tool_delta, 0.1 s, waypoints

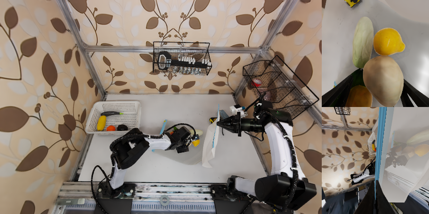R 277 565 358, -86 41 31, 38 91 -16, 3. L 145 844 408, 41 80 44, 20 39 -90, 92. Camera 889, 0 78 63, 100 0 0

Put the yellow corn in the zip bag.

R500500500499500500497 L514496447501501500501
